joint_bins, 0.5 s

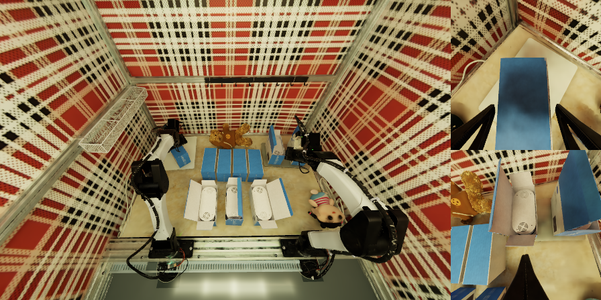R joints 1 83 70 -34 -1 10, 407 -292 207, 68 4 -74, -10 -99 -14, 0. L joints 2 123 109 -45 -16 -31, 535 377 138, 47 30 -83, 59 -80 5, 93. Camera -50 53 799, 63 0 -77, -1 -100 -1

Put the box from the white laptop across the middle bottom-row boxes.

128 128 128 128 128 128 0 128 132 126 129 128 128 229
